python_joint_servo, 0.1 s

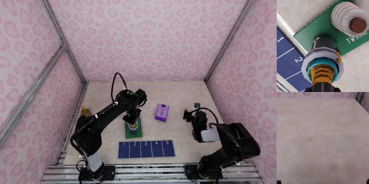R joints 2 90 16 52 13 0, 367 -328 80, 90 -20 -38, -17 -98 10, 92. L joints -39 101 90 -78 1 -97, 253 98 158, 0 -1 -100, 85 -53 0, 28. Camera -115 61 884, 64 0 -77, -1 -100 -1
right.servo_j([0.033, 1.579, 0.281, 0.904, 0.235, -0.005])
right.gripper.move(0.092)
left.servo_j([-0.678, 1.765, 1.571, -1.363, 0.010, -1.688])
left.gripper.move(0.028)

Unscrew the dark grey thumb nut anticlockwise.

left.servo_j([-0.675, 1.771, 1.582, -1.377, 0.005, -2.035])
left.gripper.move(0.022)
